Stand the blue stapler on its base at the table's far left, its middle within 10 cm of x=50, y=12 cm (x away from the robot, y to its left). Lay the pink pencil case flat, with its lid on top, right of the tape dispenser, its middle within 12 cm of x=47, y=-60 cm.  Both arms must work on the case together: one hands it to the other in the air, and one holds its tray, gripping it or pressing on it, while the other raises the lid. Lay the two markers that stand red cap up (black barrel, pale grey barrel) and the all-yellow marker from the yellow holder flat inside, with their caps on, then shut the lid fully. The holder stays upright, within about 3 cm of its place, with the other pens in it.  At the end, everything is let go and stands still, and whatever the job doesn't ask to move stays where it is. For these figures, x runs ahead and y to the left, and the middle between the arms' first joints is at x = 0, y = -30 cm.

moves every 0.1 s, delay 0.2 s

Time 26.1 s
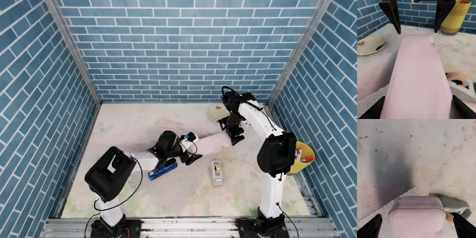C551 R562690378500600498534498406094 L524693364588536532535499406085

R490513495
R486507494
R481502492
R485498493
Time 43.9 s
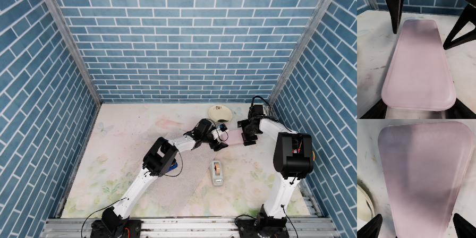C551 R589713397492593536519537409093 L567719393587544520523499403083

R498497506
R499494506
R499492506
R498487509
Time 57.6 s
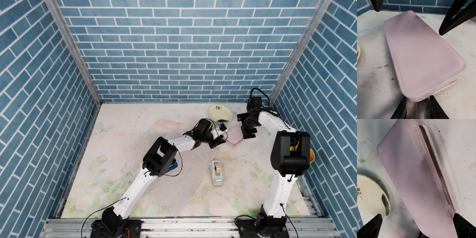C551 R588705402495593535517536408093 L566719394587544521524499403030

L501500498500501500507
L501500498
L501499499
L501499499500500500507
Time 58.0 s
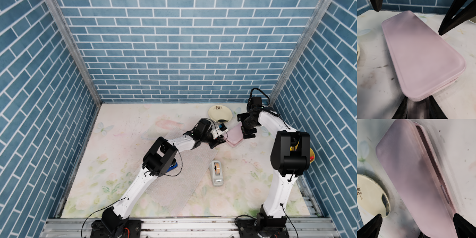C551 R588705402495593535517536408093 L566719394587544521523499403028

hold
hold
L501500499500500500507
hold
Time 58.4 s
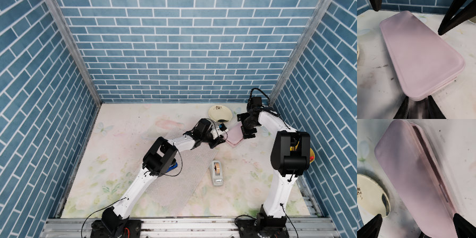C551 R588705402495593535517536408093 L566719394587544520523499403026

hold
L501500499501500500507
hold
L501500500501500500540
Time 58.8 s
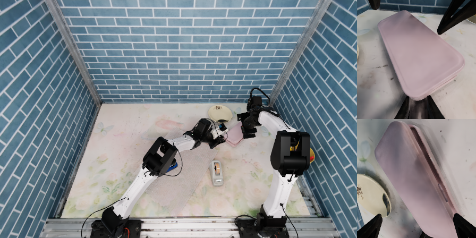C551 R588704403495593536517536408093 L566719394587545520523499403024

L501500500500500500540
R501501499 L499500503501499500540
R511502499499502497500 L493500512501496500532
R517502499499503496500 L489500516501495500523
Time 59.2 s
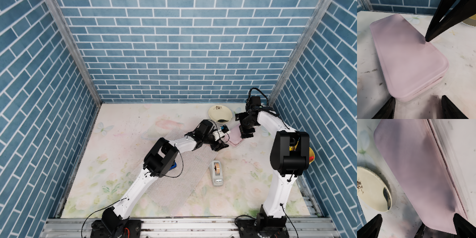C551 R584704403489593536518537409093 L569719390588544516519498402067

R515502499499503496500 L491500514501495500507
R513502499499503496500 L493501512501496501500
R511502499499502496500 L494501510501496501500
R506502499 L495500508501497500500
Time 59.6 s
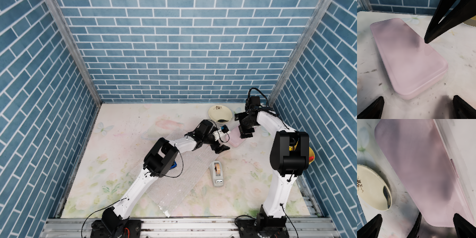C551 R584704403489593536518537409093 L569719390588544516519498402093

R503502498 L496500507
R501502498 L496500506
R502494496 L498500504
R504485494 L499500502
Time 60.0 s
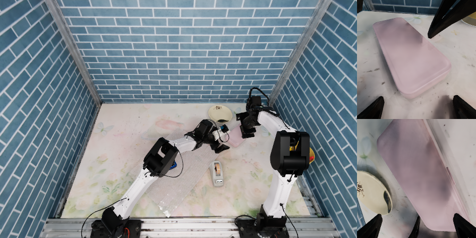C551 R587704403493593536517537409093 L568719392588544518521498402093

R507485498497494497500 L494498499500501500500
R510487501495489493500 L489497498500502500500
R510495504493485490500 L483494496500503500500
R509509502489484489500 L479490494500504501500
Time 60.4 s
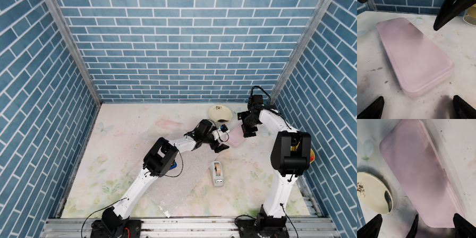C551 R588700403494593535519536409093 L567719392588544519522499402093

R509518498486483488500 L478486493500503501500
R510518498486483488500 L480481492
R510513498488483488500 L483476491501502499500
R509510498489484489500 L486473491502502498500
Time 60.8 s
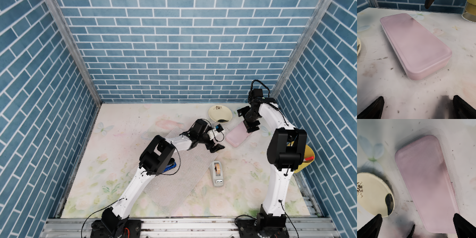C551 R592700408500596529535528410093 L560719392587545519522498403093

R507509496490487491500 L491472493503502497500
R506510497490487492500 L497474496504503497500
R505510497490488492500 L501478498504503497500
R505510498491488492500 L503482498503503497500
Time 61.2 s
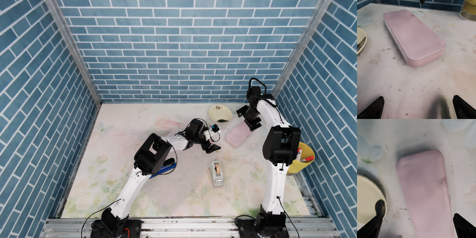C551 R595702410506597523549517414093 L555716390586547519524496403093

R505510497491489492500 L503484498503503497500
R505510497491489493500 L503484498503503497500
R505510498491489493500 L503484498503503497500
R503510497492491494500 L503485498503503498500
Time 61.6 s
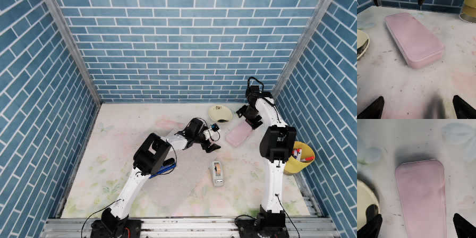C551 R597703412511598519556510418093 L554715390586547519524496403093

R501509494493493496500 L502488499503502498500
R500507492494496498500 L501493499
R499505494495497499500
R498505496496498499500 L500503499
